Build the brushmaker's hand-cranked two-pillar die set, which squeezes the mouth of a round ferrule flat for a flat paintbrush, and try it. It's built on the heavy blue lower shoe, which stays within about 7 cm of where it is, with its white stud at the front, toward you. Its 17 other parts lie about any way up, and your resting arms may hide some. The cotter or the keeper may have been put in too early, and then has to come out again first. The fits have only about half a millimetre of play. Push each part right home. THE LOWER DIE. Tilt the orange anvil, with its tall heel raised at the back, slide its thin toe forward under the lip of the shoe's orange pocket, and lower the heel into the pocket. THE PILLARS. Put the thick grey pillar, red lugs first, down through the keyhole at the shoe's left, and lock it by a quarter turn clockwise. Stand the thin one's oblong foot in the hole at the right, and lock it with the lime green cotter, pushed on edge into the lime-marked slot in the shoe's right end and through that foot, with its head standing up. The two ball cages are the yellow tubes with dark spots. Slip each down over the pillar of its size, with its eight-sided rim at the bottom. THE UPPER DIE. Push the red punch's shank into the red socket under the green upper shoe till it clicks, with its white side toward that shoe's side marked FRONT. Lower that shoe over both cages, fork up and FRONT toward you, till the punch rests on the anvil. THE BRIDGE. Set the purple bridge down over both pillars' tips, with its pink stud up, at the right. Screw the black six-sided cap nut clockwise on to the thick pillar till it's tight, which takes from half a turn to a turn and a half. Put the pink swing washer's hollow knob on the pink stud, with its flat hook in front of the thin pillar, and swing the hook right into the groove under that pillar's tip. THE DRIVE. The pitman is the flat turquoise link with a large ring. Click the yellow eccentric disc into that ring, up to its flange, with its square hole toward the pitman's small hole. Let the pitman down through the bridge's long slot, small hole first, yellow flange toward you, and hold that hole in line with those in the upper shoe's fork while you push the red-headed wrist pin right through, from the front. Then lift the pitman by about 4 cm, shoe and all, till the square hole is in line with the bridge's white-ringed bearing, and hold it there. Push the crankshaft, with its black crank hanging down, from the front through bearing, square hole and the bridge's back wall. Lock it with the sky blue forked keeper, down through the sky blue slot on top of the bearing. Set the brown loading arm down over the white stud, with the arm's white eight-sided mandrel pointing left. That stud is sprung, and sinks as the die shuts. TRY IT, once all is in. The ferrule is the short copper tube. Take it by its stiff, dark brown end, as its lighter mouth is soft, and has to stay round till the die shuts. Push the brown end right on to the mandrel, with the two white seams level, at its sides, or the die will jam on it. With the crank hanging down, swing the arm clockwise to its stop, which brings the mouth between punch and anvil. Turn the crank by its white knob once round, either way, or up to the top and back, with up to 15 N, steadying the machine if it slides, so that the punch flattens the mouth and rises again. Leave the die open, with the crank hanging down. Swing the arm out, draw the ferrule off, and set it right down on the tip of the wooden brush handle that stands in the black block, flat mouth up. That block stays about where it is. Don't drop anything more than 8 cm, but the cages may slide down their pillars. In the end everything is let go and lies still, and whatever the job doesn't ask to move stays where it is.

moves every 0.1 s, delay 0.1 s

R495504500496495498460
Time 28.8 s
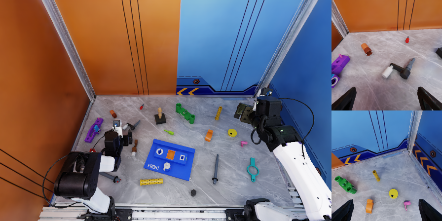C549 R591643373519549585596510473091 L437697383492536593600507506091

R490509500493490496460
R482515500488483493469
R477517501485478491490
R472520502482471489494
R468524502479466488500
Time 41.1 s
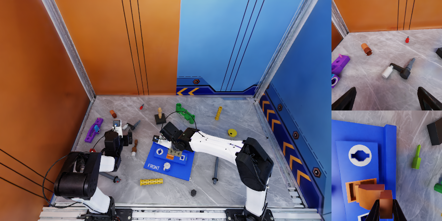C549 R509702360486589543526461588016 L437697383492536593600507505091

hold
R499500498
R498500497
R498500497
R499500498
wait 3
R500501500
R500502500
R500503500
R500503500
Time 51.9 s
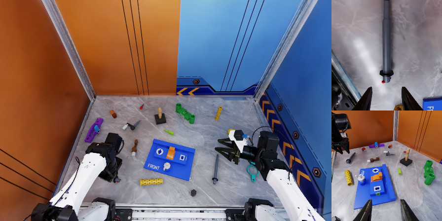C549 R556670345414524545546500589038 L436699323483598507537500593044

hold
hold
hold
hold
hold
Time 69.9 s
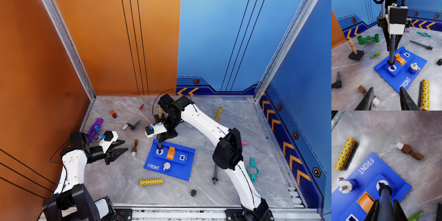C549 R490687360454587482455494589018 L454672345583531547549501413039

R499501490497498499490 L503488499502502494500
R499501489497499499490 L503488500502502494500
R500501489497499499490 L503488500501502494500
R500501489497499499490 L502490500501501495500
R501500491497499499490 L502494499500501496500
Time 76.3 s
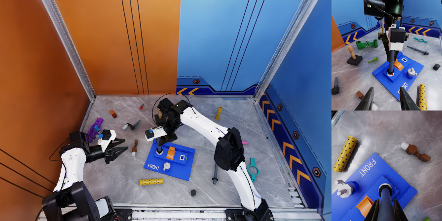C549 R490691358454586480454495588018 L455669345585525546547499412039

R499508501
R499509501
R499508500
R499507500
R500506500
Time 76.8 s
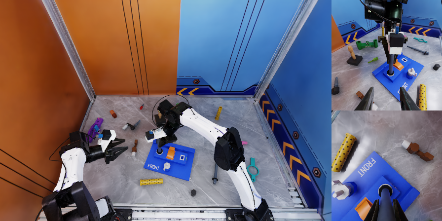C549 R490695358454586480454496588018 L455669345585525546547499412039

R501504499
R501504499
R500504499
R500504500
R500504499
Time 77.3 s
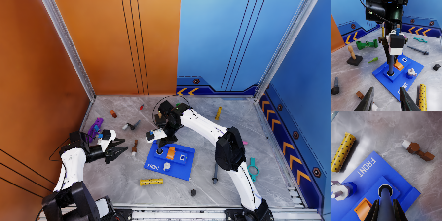C549 R490695358453586480454495589018 L455669345585525546547499412039

R500504499
R500504499
R501504500
R501504500
R498502504500506500490
R494501508501512501490
R494500511501521501490
R494499513501528501490
R494499514502535501490
R495499514502539500490
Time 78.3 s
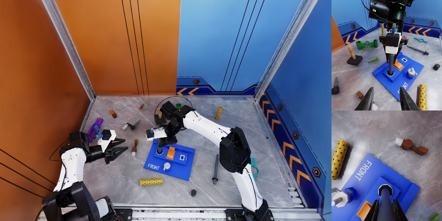C549 R490695358449585488471496596018 L455669345585525546547499412039

R497499514501543501490
R498499513501544500490
R500500513501545500490
R501500512500545500490
R503501511500545500490
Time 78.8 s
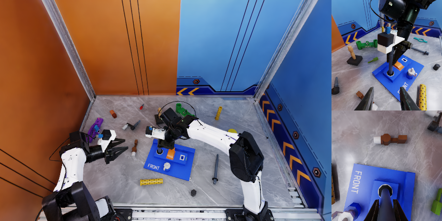C549 R490695359450586511516497599018 L455669345585525546547499412039

R505501510500545499490
R506502509500545499490
R508502508500545499490
R509503506501544499490
R509503505501543498490
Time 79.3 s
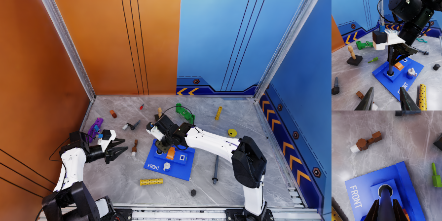C549 R490695359459586531556497582018 L455669345585525546547499412039

R508503504500539498490
R507503503500535498490
R506503502500529498490
R505503501500525498490
R502503502500518498490
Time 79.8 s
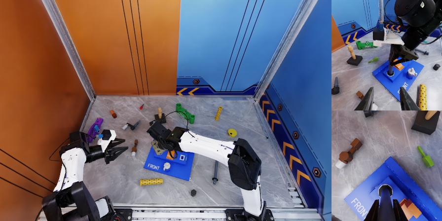C549 R491695359476586545586497551018 L455669345585525546547499412039

R500502502500513498490
R500502501500509498490
R501502501500508499490
R501502501500507499490
R501502501500507500490
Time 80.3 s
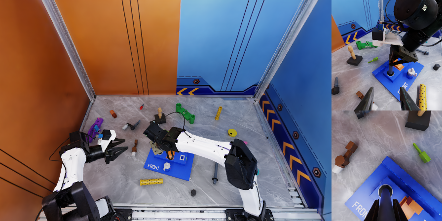C549 R491695359481586547590496544018 L455669345585525546547499412039

R501502502500507500490
R501502502500507500490
R501502502500507500490
R502502501500505500490
R502502501500504500490
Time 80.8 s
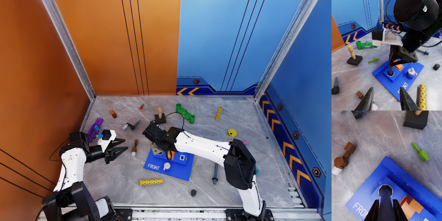C549 R491695359483586548591496541018 L455669345585525546547499412039

R502502501
R501502502
R501502501
R501502501
R501502501
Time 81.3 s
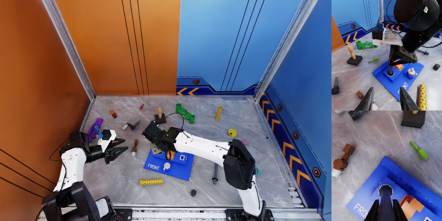C549 R491695359484586548593497537018 L455669345585525546547499412039

R501502501
R500501500500500499524
R500500499500500500524
R500500499500500499520
R499494500
R500485497502496500500
R501478494502496500500
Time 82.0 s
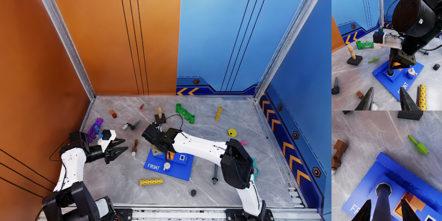C549 R492698359488588547594496533040 L455669345585525546547499412039

R503469488501495500500
R503460483501495501500
R507453478499495502500
R509447476498495504500
R519448476492497507500
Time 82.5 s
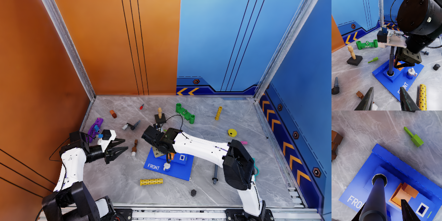C549 R496696354493590543594492532040 L455669345585525546547499412039

R529454475486499508500
R546463472478503510500
R560472470473507510500
R571484469469510508500
R572490467469512508500
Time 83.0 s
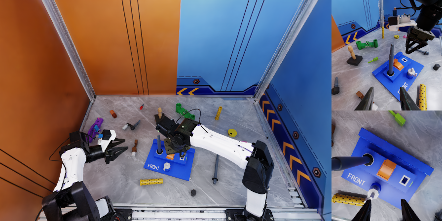C549 R512686347490597524598504521040 L455669345585525546547499412039

R570502470471513506500
R569510473473514504500
R562515476476513503500
R557516479479512503500
R547514479483509503500
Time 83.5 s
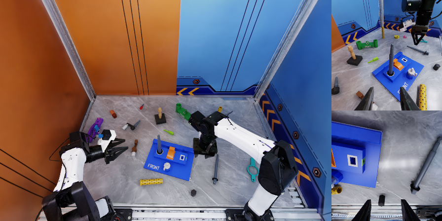C549 R544694340495599489599504488040 L455669345585525546547499412039

R540511480486506504500
R531507482490503505500
R525505483492502505500
R518501486494500505500
R512498488496498505500
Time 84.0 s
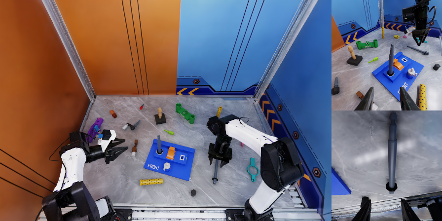C549 R560702335495596472595496470040 L455669345585525546547499412039

R504495491498496506500
R500493492499495506500
R498492493500494506500
R497492494500494506500
R497492494500494506500
R497492494500494506500
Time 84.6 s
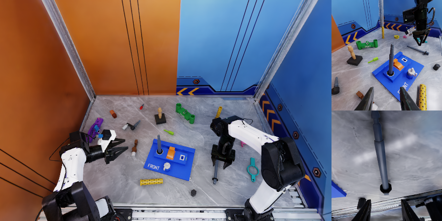C549 R564704333494595468594494466040 L455669345585525546547499412039

R498492494501494506500
R499493496501495505500
R499495498501497503500
R499498500
hold
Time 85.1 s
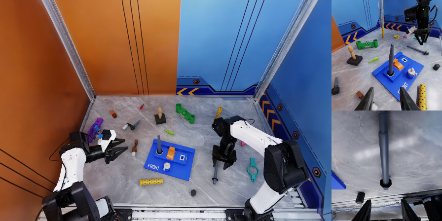C549 R563702332491594468596499471040 L455669345585525546547499412039

hold
hold
R498507503503501500500
R496514506505501500500
R494524503506501501500
R493530501507502501500
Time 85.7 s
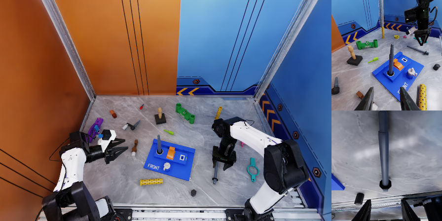C549 R563703331491594468596500471040 L455669345585525546547499412039

R493530499506501500500
R492527500505501500500
R493522503505502501500
R494521502504502501500
R495519500502502500500
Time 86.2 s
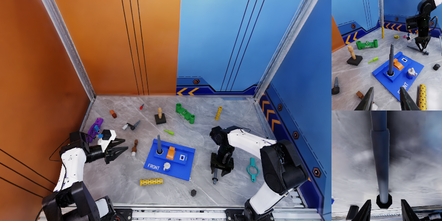C549 R562714328491595470596500472040 L455669345585525546547499412039

R496517498501501499500
R496512499
R497510500
R497507502
R498507502
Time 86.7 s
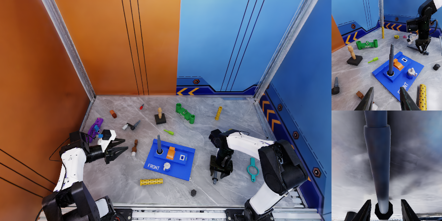C549 R562717327491595471596501472040 L455669345585525546547499412039

R498507501
R498506501
R498505500
R499503500
hold
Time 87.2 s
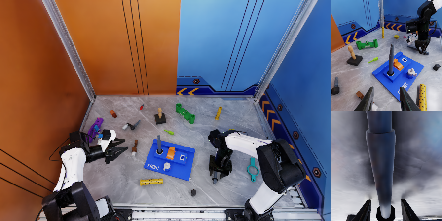C549 R561718327491595471596500471040 L455669345585525546547499412039

hold
hold
hold
R501500499500500500460
R501500500500500500460
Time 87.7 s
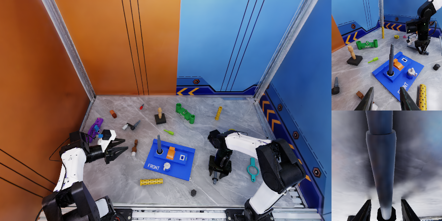C549 R561719327491595471595500470029 L455669345585525546547499412039

R501500500500500500482
R501500500500500500488
R501500500500500500488
R501500500500500500488
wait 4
R501493496498500499490
R501486493497500499490
R502476493497500497490
R502466494498501496490
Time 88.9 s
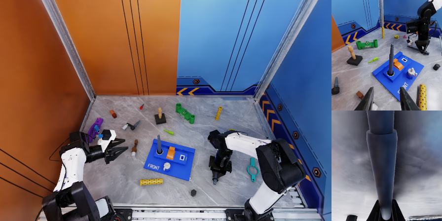C549 R562718326492595469595499470013 L455669345585525546547499412039

R498460506507501491490
R496458514515500486490
R490463524527500481490
R486468531536501478490
R480472538543502479490
